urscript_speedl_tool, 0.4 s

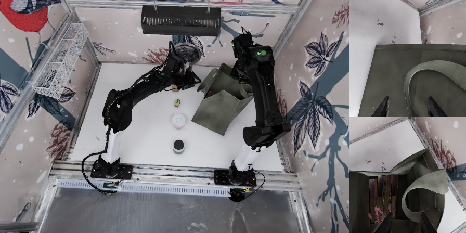R 307 608 538, 36 83 43, 84 -8 -54, 36. L 110 747 622, 80 54 26, 59 -79 -16, 49. Camera 944, 0 87 49, 100 0 0

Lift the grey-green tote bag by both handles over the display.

speedl(in_tool([-0.022, -0.011, 0.076, 0.01, -0.16, 0.00]), a=5) # right
rq_move(158) # right
speedl(in_tool([-0.005, 0.006, 0.079, -0.02, -0.01, 0.03]), a=5) # left
rq_move(127) # left
